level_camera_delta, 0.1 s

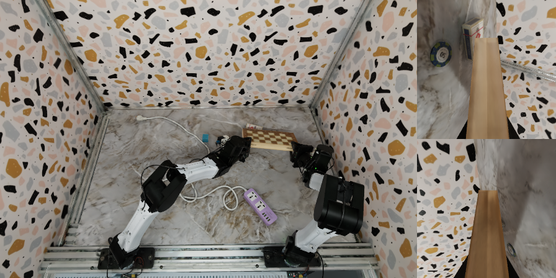R 365 859 550, -20 40 90, -7 91 -42, 29. L 171 852 569, 58 38 72, 7 -91 42, 29. Camera 964, -1 82 57, 100 1 0

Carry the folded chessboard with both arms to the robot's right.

R536495477500496497471 L535500476501496497471
